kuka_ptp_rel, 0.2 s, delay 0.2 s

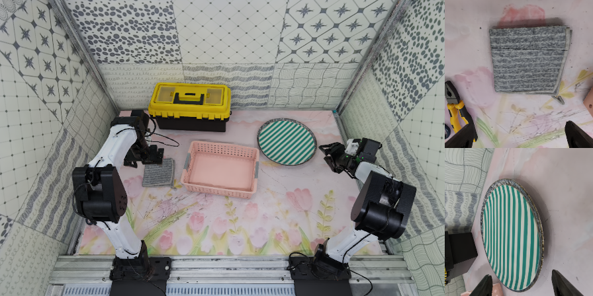R joints -28 97 54 -6 -39 39, 413 -393 100, 73 33 -60, -42 -47 -77, 58. L joints -1 104 88 -72 -3 -4, 348 312 123, 1 4 -100, 7 -100 -4, 88. Camera -123 20 933, 56 0 -83, 0 -100 -1

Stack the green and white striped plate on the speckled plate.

R: PTP_REL {A1 -0.66, A2 -2.74, A3 -0.45, A4 -2.46, A5 -0.58, A6 -0.47}
R: GRIP(89.0)
L: PTP_REL {A1 0.02, A2 0.01, A3 -0.17, A4 0.30, A5 -0.07, A6 0.10}
L: GRIP(89.0)
